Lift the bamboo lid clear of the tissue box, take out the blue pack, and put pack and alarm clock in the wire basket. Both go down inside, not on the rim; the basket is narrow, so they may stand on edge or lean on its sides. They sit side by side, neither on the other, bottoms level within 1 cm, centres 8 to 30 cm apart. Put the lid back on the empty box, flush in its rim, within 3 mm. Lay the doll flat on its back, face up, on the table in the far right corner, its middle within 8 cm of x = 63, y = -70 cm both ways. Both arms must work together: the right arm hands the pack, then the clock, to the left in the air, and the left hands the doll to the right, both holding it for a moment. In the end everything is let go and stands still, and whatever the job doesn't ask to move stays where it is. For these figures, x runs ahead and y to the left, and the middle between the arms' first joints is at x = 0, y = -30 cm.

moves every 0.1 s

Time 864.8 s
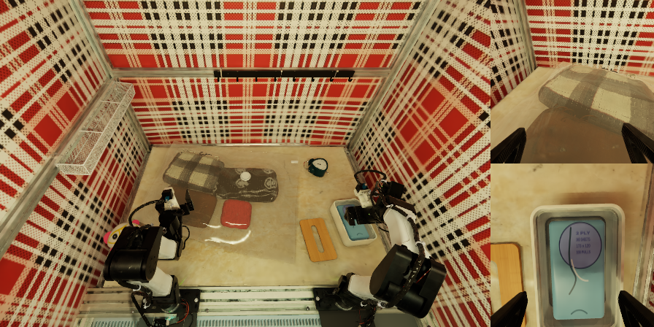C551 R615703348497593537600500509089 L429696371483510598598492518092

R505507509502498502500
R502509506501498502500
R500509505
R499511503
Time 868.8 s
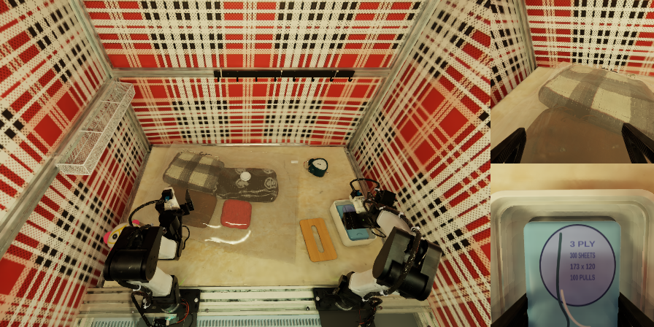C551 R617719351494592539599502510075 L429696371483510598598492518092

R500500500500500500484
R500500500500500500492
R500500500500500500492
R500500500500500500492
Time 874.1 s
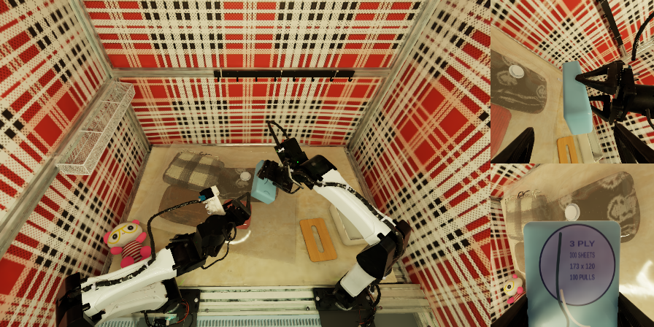C551 R521664367459580544583553482075 L500654341543516589558420486076

R489474508507504506490 L503489506501498496500
R490474508507504505490 L503487505502499496500
R490474509507504505490 L503486505502499496500
R490473508507504505490 L504487506502499496500
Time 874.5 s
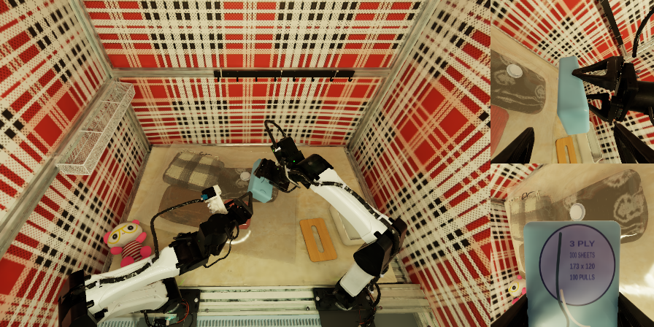C551 R518663368458579545582554480075 L502654341543516589558420487076

R492475507507504505490 L503487506501499496500
R495476506507503504490 L501488505501499496500
R497477506507503504490 L500488504502499496500
R498477507507503504490 L499489503502499497500
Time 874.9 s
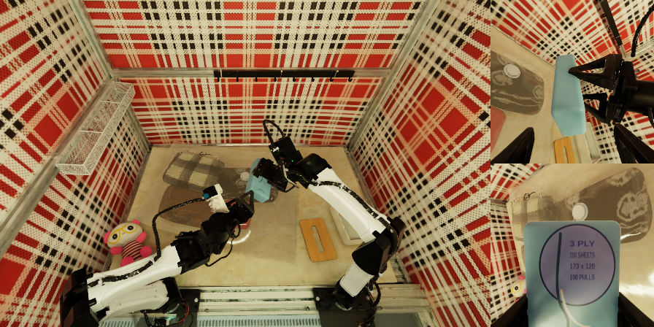C551 R516663368458579545581555480075 L502653342543516589557419486076

R498477506507503504490 L499489503501499497500
R498476507507502504490 L499491503
R498477506507502503490 L499492503
R498479506507502503490 L499496502
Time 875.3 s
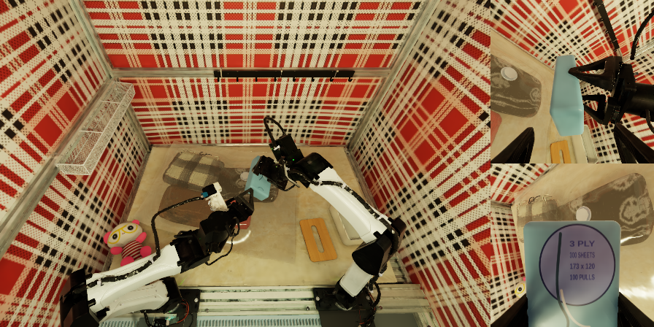C551 R516660369457577548580557480075 L502651343543514589555418486076

R499487503505501502490
R500493501
R501495499
R501496499
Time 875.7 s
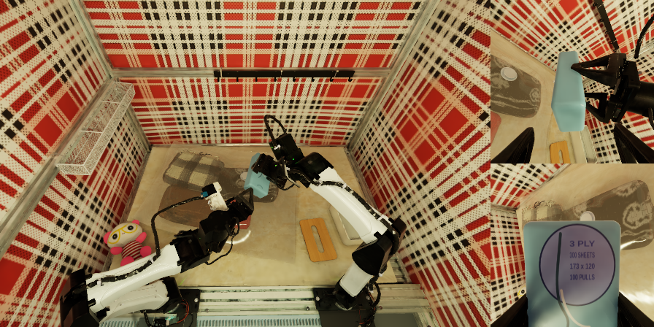C551 R515658370457575550579558481075 L502651343543514589555418486076

R501496498
R501496498
R501496498
R501497498
R501498498
hold
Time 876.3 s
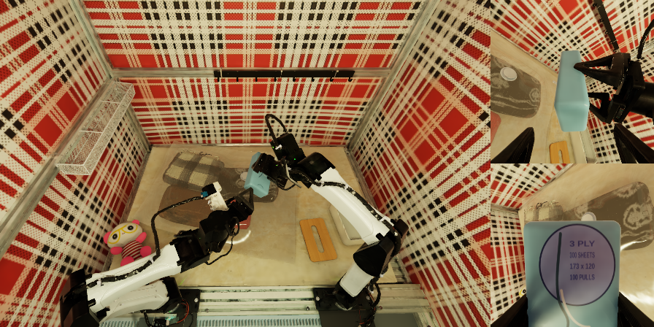C551 R516657370456574551579559482075 L502651343543514589555418486076

hold
R500503500
R500503500
R500503500
R500503500
R500503500
R500503500
R500502500
hold
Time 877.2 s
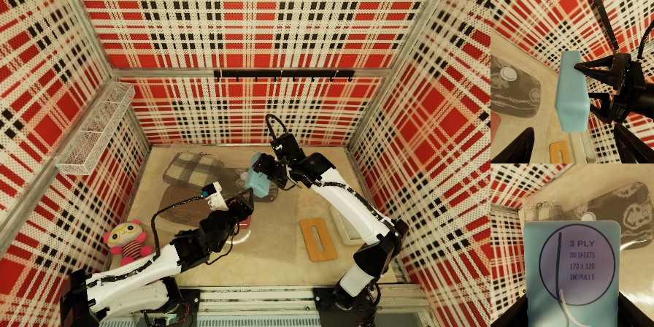C551 R516657370456574551579559482076 L502651343543514589555418486076

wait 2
L504501509
L507502518
L512503530
L516501536501502498500
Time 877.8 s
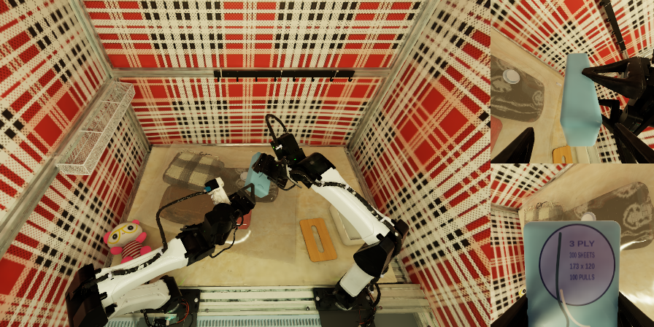C551 R516657370456574551579559482076 L503654350541517590557418490076

L514496525502503497500
L514493520503504497500
L514490518504504497500
L511490515504503497500
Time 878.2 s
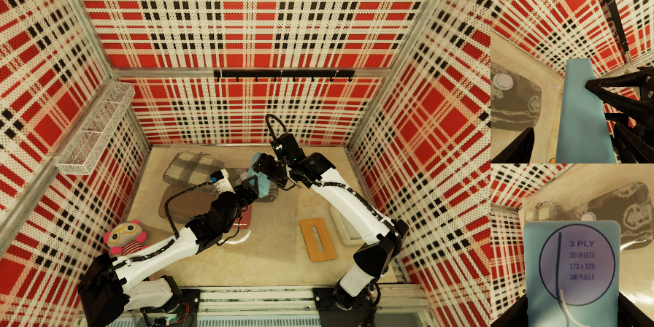C551 R516657370456574551579559482076 L507654358542517589556418490076

L508493508503503498500
L505494500503502498492
L503493499503502499492
L502493499503501499484
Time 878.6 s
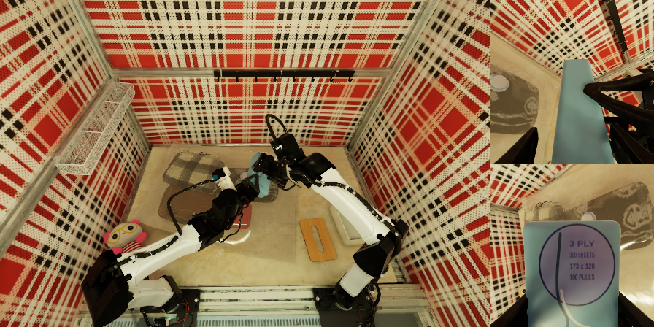C551 R516657370456574551579559482076 L508654359543516589555417489066

L502494499502501499484
L501495500502501499484
L501496499502500499484
L500498500501500500484
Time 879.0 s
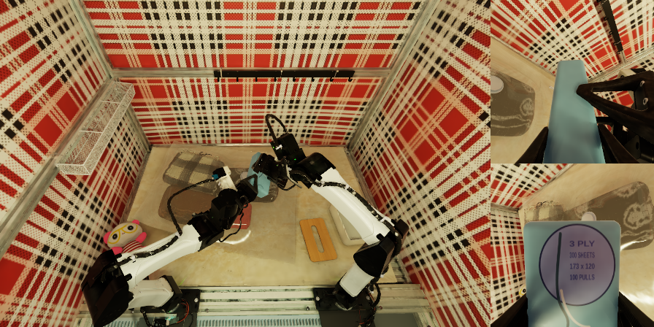C551 R516657370456574551579559482076 L509653359545514588554417486043

L499500500500499501484
L498501500500499501484
L499501500500499501484
L499501500500499501492
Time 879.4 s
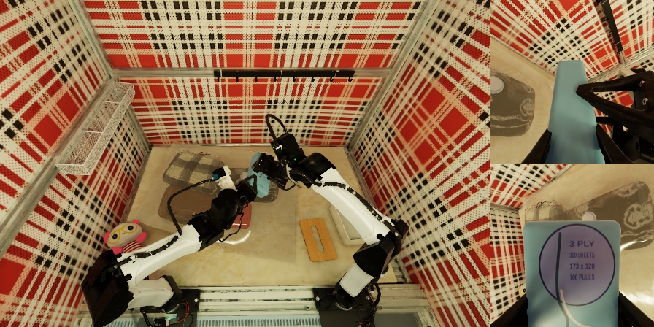C551 R516657370456574551579559482076 L509653359545514588554417486038

L499501500500499501492
L499501500500499501492
hold
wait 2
R500501500500501500517 L498501501
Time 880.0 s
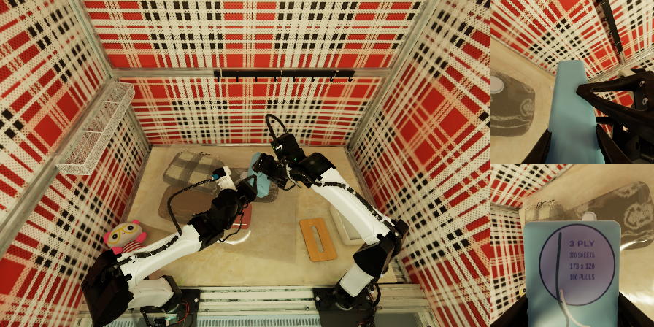C551 R516657370456574551579559482077 L509653359544514589554417486038

R500501500499501500517
R500501500499501500512
L502498499
R501504500 L503496499500502497490
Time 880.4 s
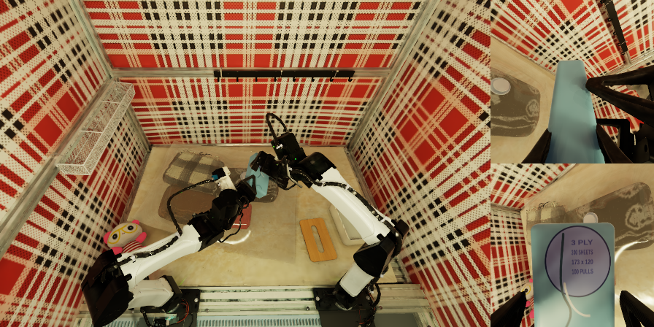C551 R515656370455573551578560482091 L507654359542516589557419488038

R501505499 L503496499500502497490
R501504499 L503496499500502497490
R501504499 L503496499500502497490
R508494498 L503496499500502497490
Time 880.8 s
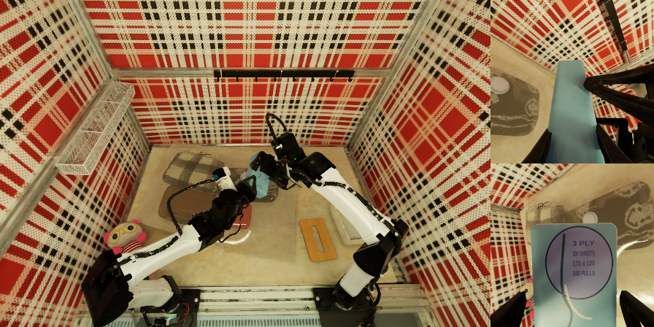C551 R516656370456574551578559482091 L508654359543516589556418488038

R514483496 L502496499
R524475498501498498500 L501496500
R533472500502495497500 L500496500
R539486505503491493500 L489490501502499502490
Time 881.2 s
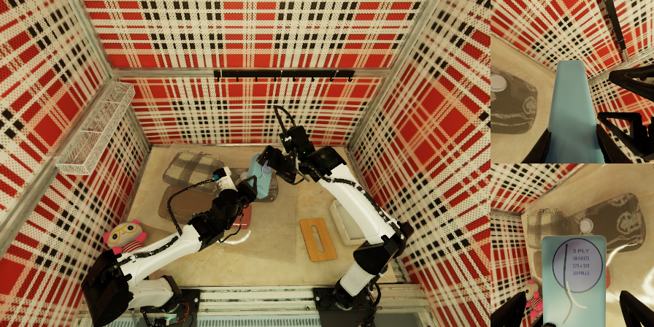C551 R523649372458574553579558482091 L509654359544516588555417487038

R541497507503487491500 L478484501503498505490
R530503504502486492500 L476483501504498506490
R526507506503484492500 L470478500505498508490
R524511509504482491500 L467478499504498511490
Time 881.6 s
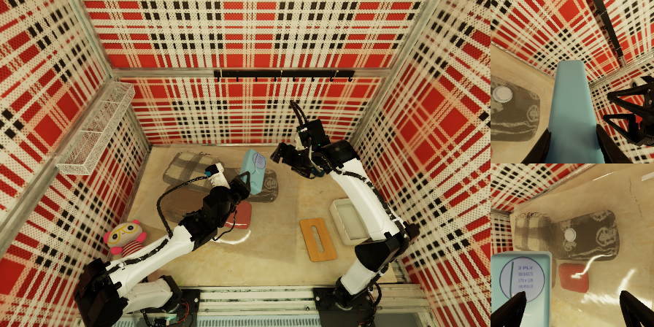C551 R535650376460576551585551489091 L501648360542513590557419485038

R526516513505481490500 L464480499503498514490
R528522516505481490500 L461480498503498516490
R527525516504480490500 L461482498503498517490
R525522518505480490500 L460484498502499518490
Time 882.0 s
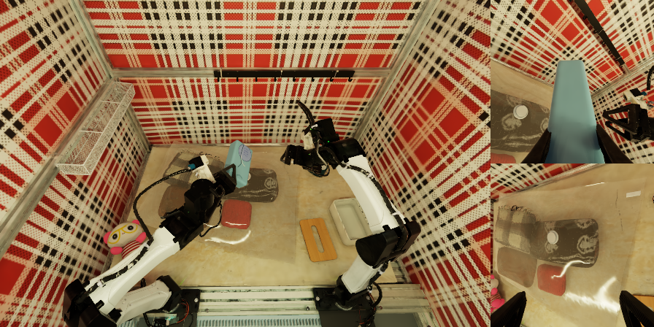C551 R546657381463580548591541502091 L488639361536512593566426484038

R514513514505483494500 L473493497500500515490
R514512514506483494500 L474492496500500515490
R517513515506483494500 L473492496501501515490
R524516519507482492500 L464487497501499516490
